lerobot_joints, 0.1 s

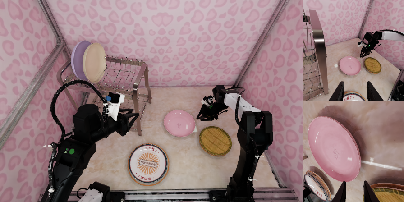R joints 0 118 94 -62 -29 7, 406 -221 87, 4 49 -87, -9 -87 -49, 25. L joints -19 49 67 -36 27 -7, 239 140 389, 66 -70 -28, -65 -71 26, 38. Camera -116 64 895, 64 0 -77, -1 -100 -1
{"right_j1.pos": 0.0, "right_j2.pos": 118.2, "right_j3.pos": 93.7, "right_j4.pos": -61.9, "right_j5.pos": -29.0, "right_j6.pos": 7.1, "right_grip.pos": 27, "left_j1.pos": -19.0, "left_j2.pos": 49.0, "left_j3.pos": 67.2, "left_j4.pos": -35.7, "left_j5.pos": 26.9, "left_j6.pos": -7.5, "left_grip.pos": 40}

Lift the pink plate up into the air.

{"right_j1.pos": 0.4, "right_j2.pos": 118.6, "right_j3.pos": 88.4, "right_j4.pos": -55.9, "right_j5.pos": -29.9, "right_j6.pos": 7.8, "right_grip.pos": 28, "left_j1.pos": -19.0, "left_j2.pos": 49.0, "left_j3.pos": 67.2, "left_j4.pos": -35.7, "left_j5.pos": 26.9, "left_j6.pos": -7.5, "left_grip.pos": 41}
